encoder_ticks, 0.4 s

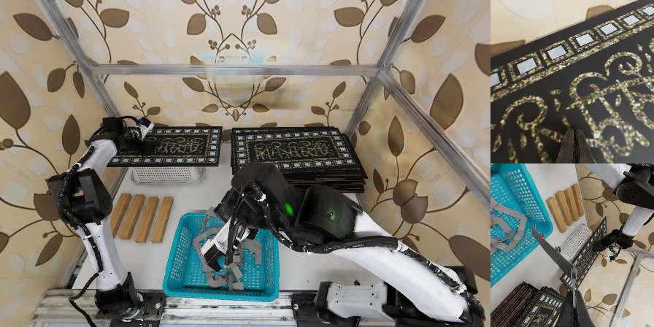R joints 63 75 95 -59 0 -90, 153 4 373, 34 70 -63, 28 56 78, 1. L joints 14 129 114 -36 31 31, 579 358 155, 64 -37 -67, -49 -87 1, 0. Camera -56 -58 798, 64 1 -77, 1 -100 -1
2768,2900,3132,1372,2043,1021,1,2209,3518,3341,1640,2396,2403,0

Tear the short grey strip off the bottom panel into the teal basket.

2769,2895,3130,1377,2046,1022,0,2212,3524,3334,1639,2382,2401,0
